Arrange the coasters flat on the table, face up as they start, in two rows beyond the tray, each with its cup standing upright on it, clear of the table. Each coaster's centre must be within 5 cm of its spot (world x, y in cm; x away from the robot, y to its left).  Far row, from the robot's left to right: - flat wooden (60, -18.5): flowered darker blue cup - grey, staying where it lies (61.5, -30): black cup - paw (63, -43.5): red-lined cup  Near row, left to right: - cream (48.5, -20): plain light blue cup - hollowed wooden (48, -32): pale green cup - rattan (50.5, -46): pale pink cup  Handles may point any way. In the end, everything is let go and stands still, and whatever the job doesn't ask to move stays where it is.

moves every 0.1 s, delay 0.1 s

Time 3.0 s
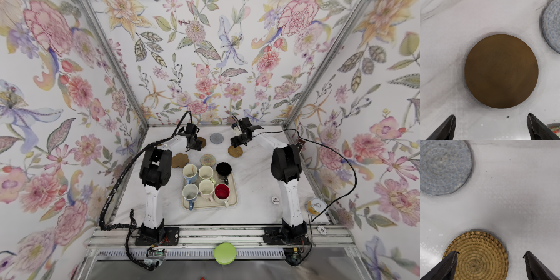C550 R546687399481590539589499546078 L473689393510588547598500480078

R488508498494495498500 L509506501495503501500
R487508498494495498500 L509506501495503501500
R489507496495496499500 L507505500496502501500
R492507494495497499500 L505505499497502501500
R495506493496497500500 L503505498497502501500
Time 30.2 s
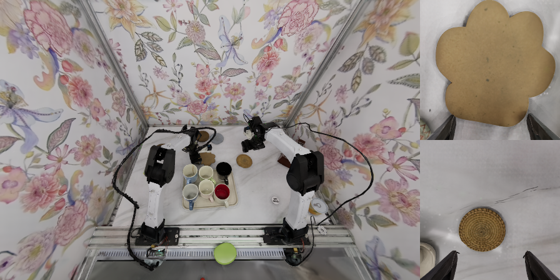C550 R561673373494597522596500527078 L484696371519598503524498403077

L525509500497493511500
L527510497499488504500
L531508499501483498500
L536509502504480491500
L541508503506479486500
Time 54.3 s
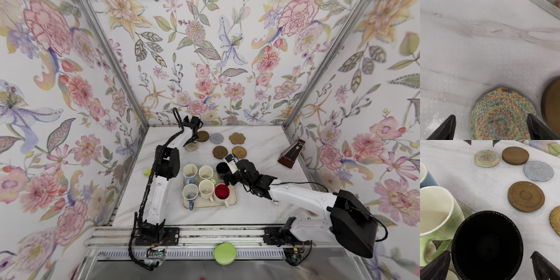C550 R523672337451562562578499563094 L458688403468586539579502562077

R494486502505501505500 L503501513503503502500
R495486503505501505500 L503497511503503502500
R496485504504501505500 L502494508503502502500
R497485505504501505500 L502494507502502502500
R497485505504501505500 L502494506502502501500
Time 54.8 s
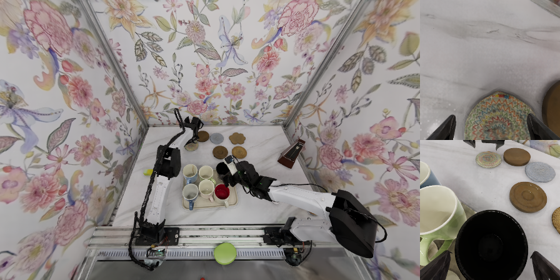C550 R522672337450560562577499563094 L459689405467586540579502561077

R497485504504501504500 L502494506
R498487504503501504500 L502495505
R499489503502501503500 L502495505
R499492502 L502497503
R499495502
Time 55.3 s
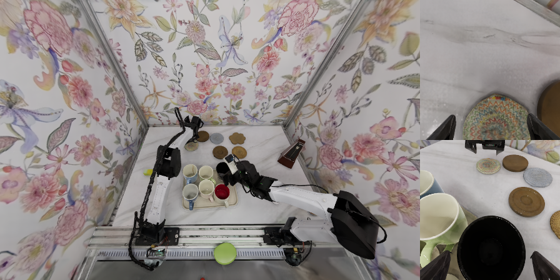C550 R521669338449557564578500563094 L459688406467585542580502559077

R499497502
R499498501
R499497501
R499498501
R499498501
R499498501
R499498501
hold
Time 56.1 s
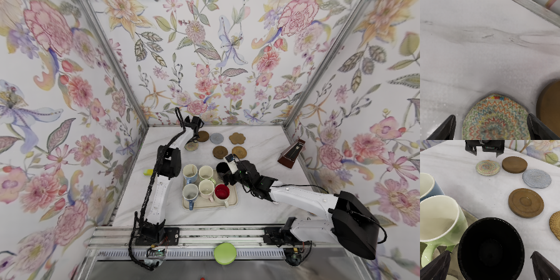C550 R521668338448557564578500562094 L459688406467585542581502559077

hold
hold
hold
L498502505
L495505510
L492510516
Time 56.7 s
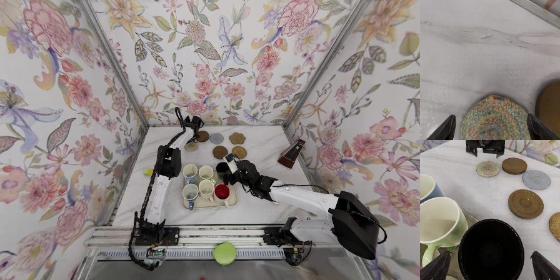C550 R521668338448556565578500562094 L460688408468584543581501559077

L490514517
L486520515497500501500
L484523512496500501500
L487526504495500501500
L491527499495500500500
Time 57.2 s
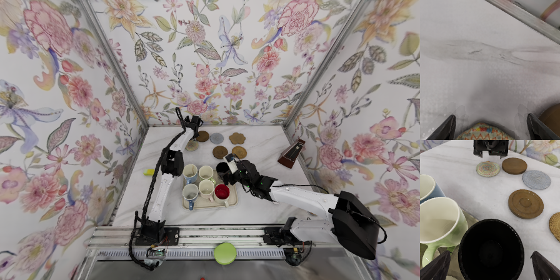C550 R521668338448556565578500562094 L458694416467583545581500559077

L495521494496501500500
L497517495497501500500
L501515489496501499500
L504513484495500498500
L508512474493499497500
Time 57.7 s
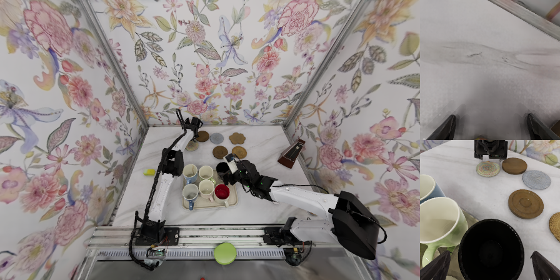C550 R521668338448556565578500562094 L457697417465581547581500559077

L512510465491497496500
L513510457489494494500
L517509453488492493500
L519508451488491492500
L519509450487491491500
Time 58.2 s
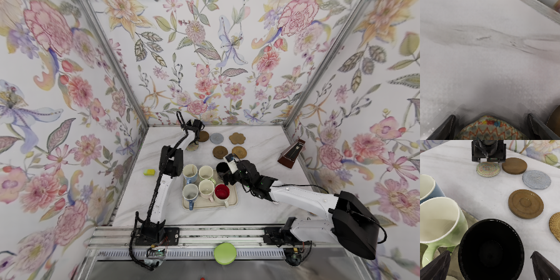C550 R521668338448556564578500562094 L459697410463582544577500563077

L521508448487491491500
L523507449487490490500
L526505449487490490500
L526505451487490490500
L521504458488492491500
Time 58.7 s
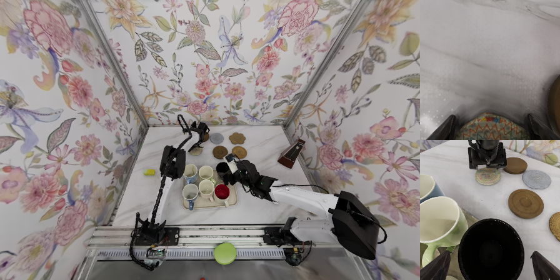C550 R521668338448557564578500562094 L467697398463586535570500572077

L519504462489493491500
L517503465489493492500
L517505467490494492500
L517504468490495492500
L515505472490496493500
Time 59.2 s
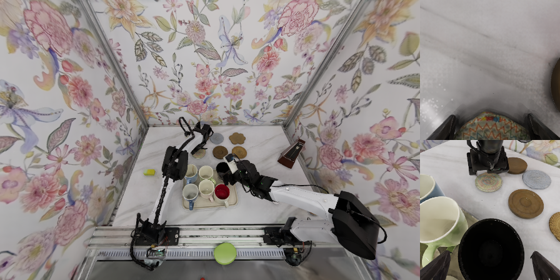C550 R521668338448557564578500562094 L472697393464588531565500576077

L514505473490496493500
L515504474490496493500
L515506475491496493500
L514507477491496494500
L511507480492497495500
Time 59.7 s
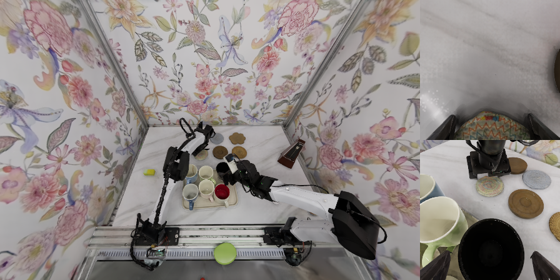C550 R521668338448557564578500562094 L475697389467591527563500578077

L508507482493497495500
L505509485493498497500
L503508486493498497500
L504508486493498497500
L500500500500500500500
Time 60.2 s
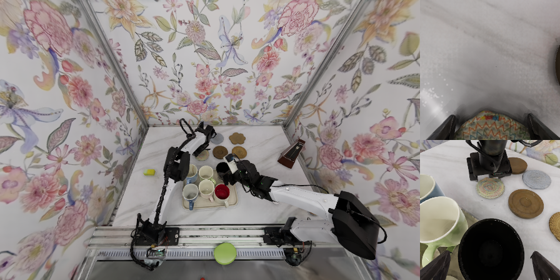C550 R521668338448557564578500562094 L477697388469591526562499579077

L500500500
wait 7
L498500499
L498500499
L498501499
hold
hold
hold
R498506502
R497512504
R497510504
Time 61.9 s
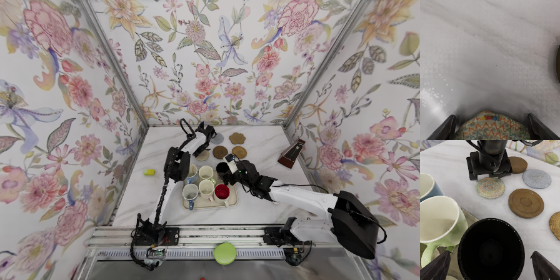C550 R521670338449558564578500562094 L477697388468591526562500579077

R496509505
R496506504
R496508504
R497509503
R498507502
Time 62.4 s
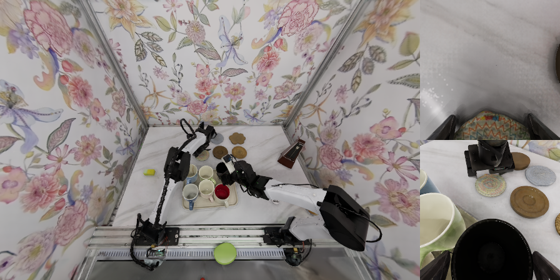C550 R519673340449558564578500562094 L477697388468591526562500578077

R498508501
R498509501
R498510501
R499509500
R500506498
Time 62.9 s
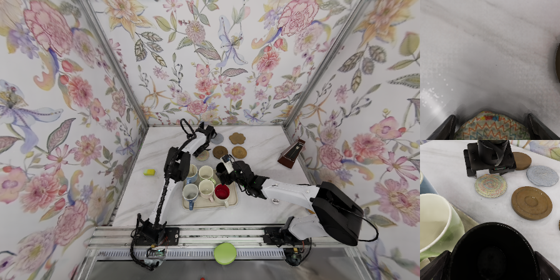C550 R518676341449557564578500562094 L477697388468591526562500578077

R501504498
R502504497
R502504497
R502504497
R502504498
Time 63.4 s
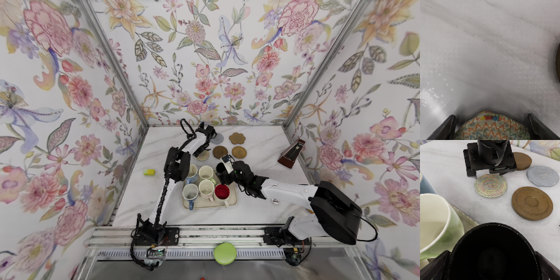C550 R518676341449557564578500562094 L477697388468591526562500578077

R501502499
hold
hold
hold
hold
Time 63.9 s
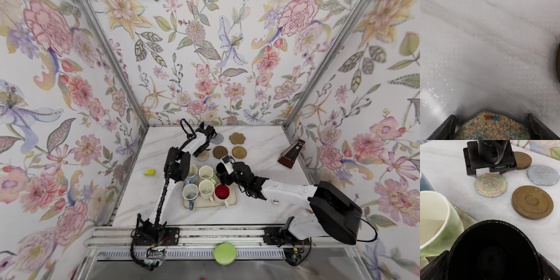C550 R518676341448556565578500562094 L477697388468591526562500578077

hold
R500500500500500500471 L502495499499500499518
R500500500500500500471 L502490500499500499518
R500500499500500500478 L501479500499501500510
R500500499500500500478 L501468502500502500500
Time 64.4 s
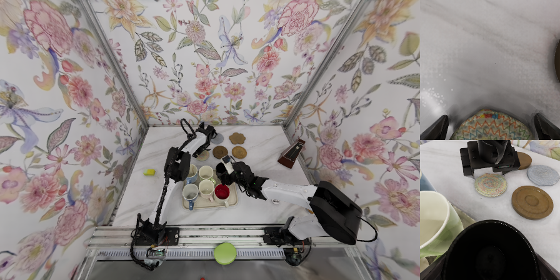C550 R518676341448556564578500562089 L478696387468591525562500578094

R500496499500500499478 L500457502502508502500
R500491499 L499452498502513504500
R500491500 L498459496502512504500
R501486500 L496446493506514504500
R500481501 L494438491509516504500
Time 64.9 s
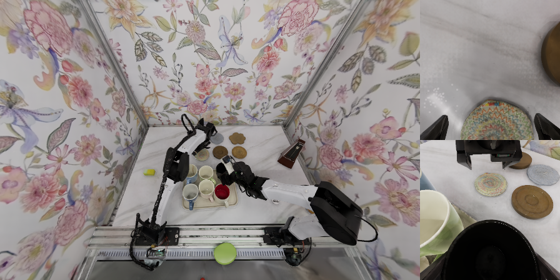C550 R518676341449557564578500563089 L477688386468591526571505571094

R499480501 L496443494509514503500
R498476504 L498444492512515502500
R497471506502500502490 L498450488513517502500
R496470507503500503490 L497461486510514503500
R496465511504500504490 L498458486513515502500
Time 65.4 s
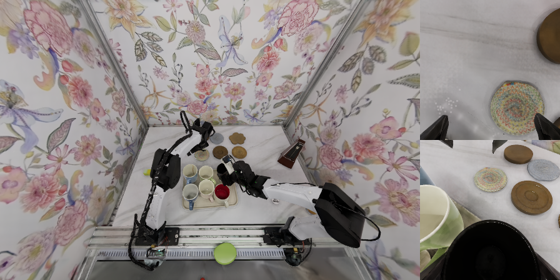C550 R520676340451562562578499563089 L473676374470590532583508556094

R496460514505500505490 L500458486515516501500
R495459515506501506490 L498466485513514501500
R494454522507501507490 L500462486515515500500
R493451527508501507490 L501462485516516499500
R492451527508501508490 L501467486513514500500
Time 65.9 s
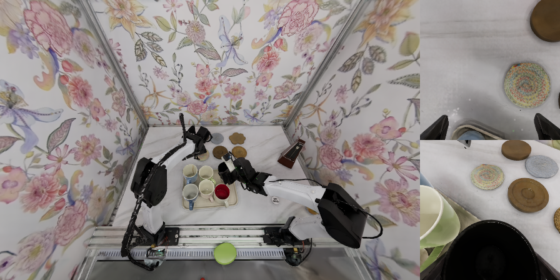C550 R521673342453564560578500562089 L471671363475587543591506540094

R492456536508503507490 L503464484514515499500
R493465542507504506490 L505465482515516498500
R494472538506504505490 L503471483513514499500
R494473542506505505490 L505470485513514498500
R492472545507504505490 L507470488513513497500
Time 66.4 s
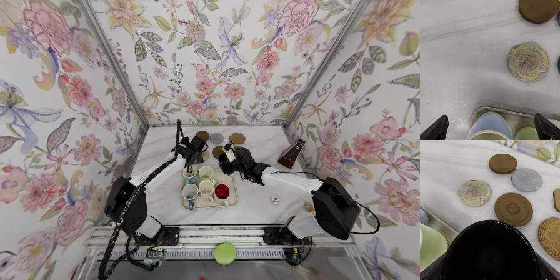C550 R522669353455563564582500558089 L470666352482583552597505524094

R490470553508505505490 L507474481512514497500
R490469557508506506490 L508474478512515497500
R489469556508506505490 L508474478512515496500
R488469556508506505490 L509475478512515496500
R490470541508505505490 L509478489510511495500
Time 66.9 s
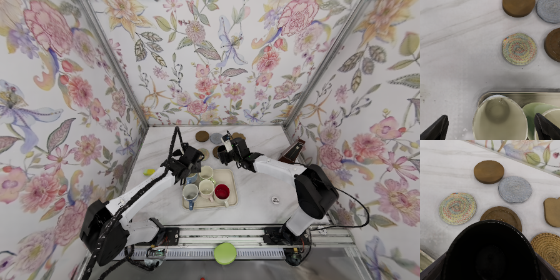C550 R520670372460563567586500552089 L469662339493579561600505506094

R491471541507505505490 L510480488510511495500
R491471544507506505490 L510482485510512495500
R489470554507508505490 L510484477510514495500
R493470543508507505490 L510481485510511494500
R494471542507508504490 L510482486510510494500
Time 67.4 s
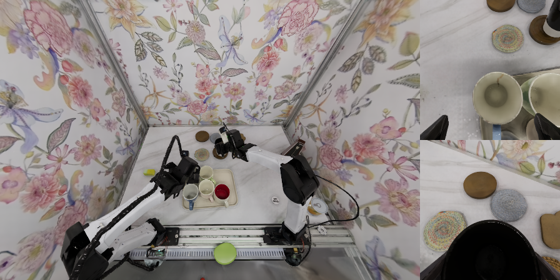C550 R517669386463562569588499548089 L470661329503576565600504491094

R494472543506508504490 L510487483509511495500
R491472554507509504490 L510490477509513495500
R495473542507508505490 L509486485509510494500
R497475541507509504490 L509488485509510494500
R496477542506509504490 L509493482508511494500
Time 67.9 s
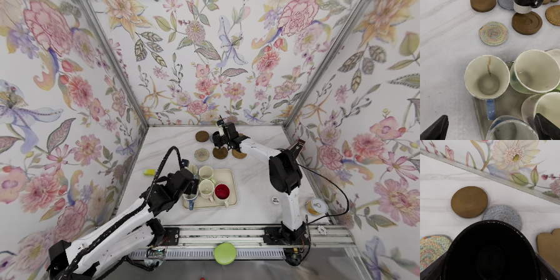C550 R515670399467563571590499543089 L471662321513572568597503478094

R492476548507510504490 L509496478508512494500
R495475539507508504490 L507490486508509494500
R499479531506508504490 L507490488508508494500
R500481526505507504490 L505493488507508495500
R499481527506506504490 L505496486507508495500
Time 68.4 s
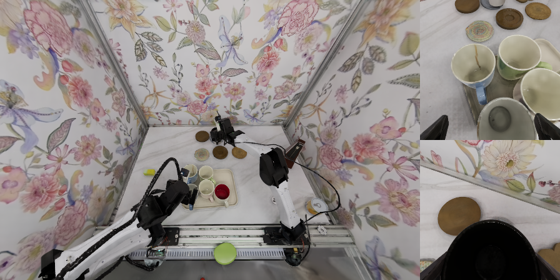C550 R512672411471562573593499538089 L473666312525568568593502464094

R499481525507506504490 L504494489506506495500
R500480522507505504490 L504491492506505495500
R500476518507505504490 L502489497506502496500
R500474517507505504490 L502491497505501496500
R500477515507504504490 L502490498505501496500
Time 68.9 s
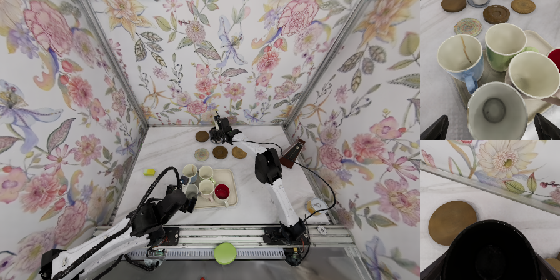C550 R511675415473563573593498536089 L473668307532566568590501456094

R500480515507504504490 L502491497505501495500
R500482515507504504490 L501491497505501495500
R500483516507504504490 L501490497504500495500
R501483515507504504490 L501488500504499494500
R501482513507504504490 L502487502504498494500
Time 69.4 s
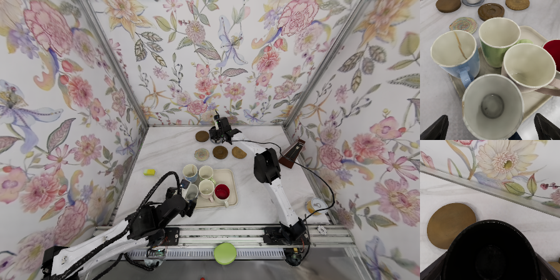C550 R511675416473562573593499536089 L473669304535565567588503452094

R502483512506504504490 L502487504504498494500
R502483512506504504490 L502487504503498494500
R501483512506504504490 L502486504503498494500
R501483511506504503490 L503486503503498494500
R501483508506503503490 L503487503503498495500
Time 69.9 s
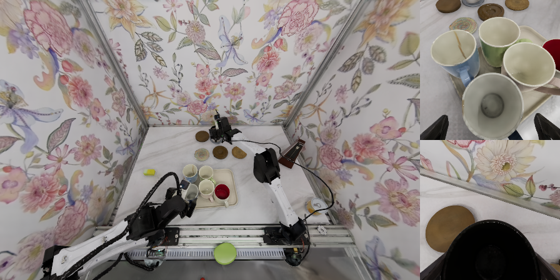C550 R511675418474561575594499534089 L473669304535564568588502453094

R500484505505501502490 L503488503503498496500
R498485504504500502490 L503489503502499496500
R498488502503500502490 L504490503502500496500
R498489500 L503491502502500497500
R498491500 L503494501
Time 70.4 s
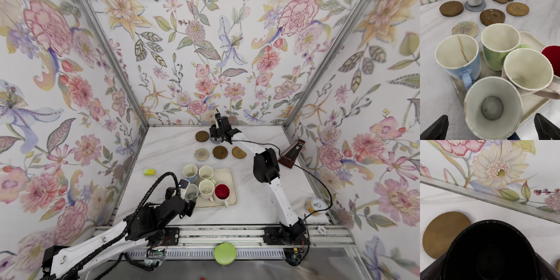C550 R512673420474558577595499532089 L474667305536562570589500454094

R499492499 L502497500
R499493499
R499494499
R499494499
R499494499
R499494499
R499494499
R499494499
R499495499
R500495499
R500495499
R500495499
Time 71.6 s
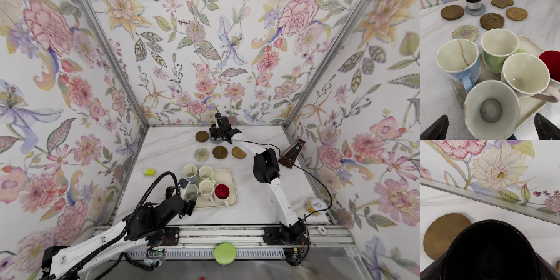C550 R511672420474557578595500532089 L474666305536561570589500454094

R500497499
hold
R500503499
R500505499
R500505499
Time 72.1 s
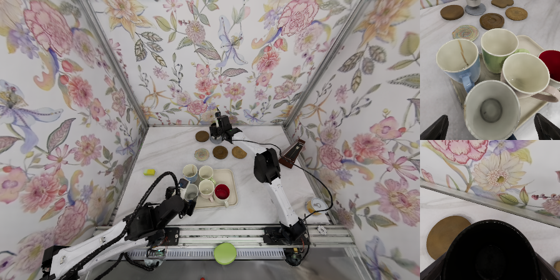C550 R511670420474556578595500532089 L474666305536561570589500454094

R500508500 L501507503
R500512499 L503513506
R500512499 L504513505
R500514499 L504519504
R499510500 L505519503
R499508501 L504519504
R499508501 L504518504
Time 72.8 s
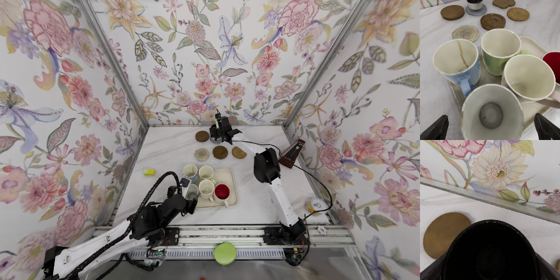C550 R512673419474557578595500532089 L475669307535560571590500456094

R499509501 L504515502
R499511500 L504515502
R499512500 L504516502
R500515500 L503517502
R500514500 L503514501
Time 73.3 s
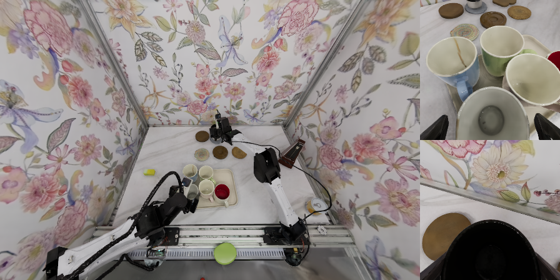C550 R512675419474557578595500532089 L476672309535560571590500456094

R500510501 L502511500
R500508501 L501509499
R500508501 L500510498
R500509500 L500510498
R500509500 L500511497
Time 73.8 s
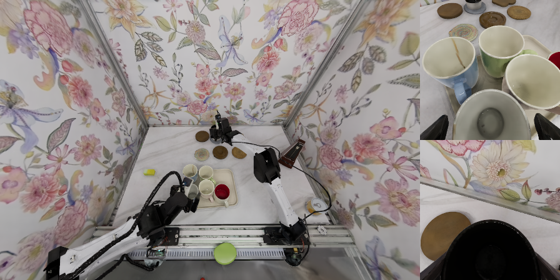C550 R512675420474556578595500532089 L477673310536560571589500455094

R500509500 L499508498
R500508500 L500505499
R500508500
R500507500
R500507500
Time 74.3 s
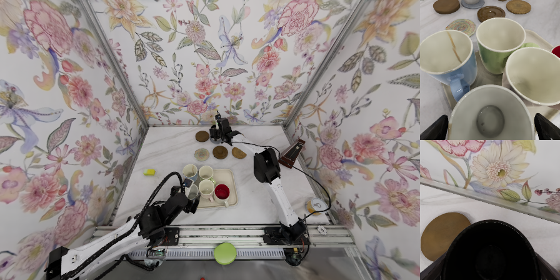C550 R512675420474556578595500532089 L477675309537561570589500454094

R500507500
R500507500
R500507500
R500507500
R500507500
R500507500
R500506500
R500506500
R501506500
R501505499
R501505499
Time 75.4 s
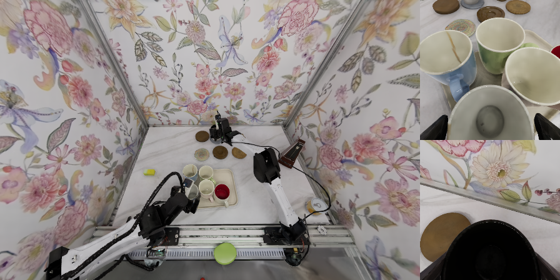C550 R511675420473556579595500532089 L477675309537561570589500454094

R500505499
R500505499
R501505499
R501505499498500499514 L500500500500500500464
R501504499498500499507 L500500500500500500464
R500504499499500499506 L500499500500500500480
R501504498 L500499499499500500480
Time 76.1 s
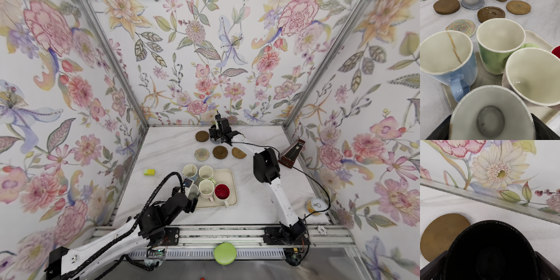C550 R511675420473555579595500532094 L477675309537561570589500454079

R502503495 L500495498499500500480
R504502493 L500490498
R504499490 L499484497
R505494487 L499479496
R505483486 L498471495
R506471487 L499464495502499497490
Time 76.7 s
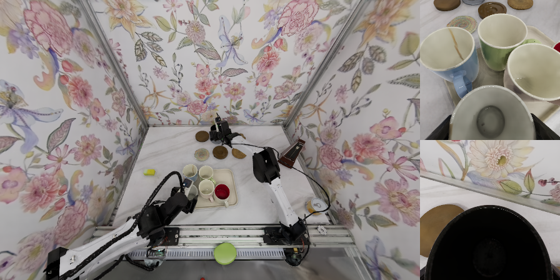C550 R513683417475560576595499532094 L475675307534565568588502453079

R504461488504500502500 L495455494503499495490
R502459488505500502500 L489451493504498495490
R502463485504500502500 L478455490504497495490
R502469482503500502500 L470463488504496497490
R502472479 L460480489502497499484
